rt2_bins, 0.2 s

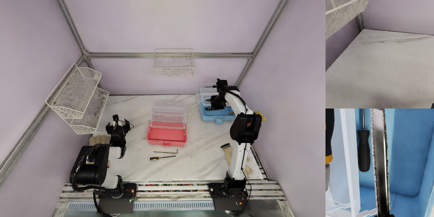R 503 -314 131, 30 -1 -95, -95 -10 -30, 9. L 376 354 130, 90 35 -25, 33 -94 -11, 92. Camera -110 63 877, 63 -1 -78, -1 -100 1

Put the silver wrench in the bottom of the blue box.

0 132 126 127 129 127 122 248 128 128 128 128 128 128 0
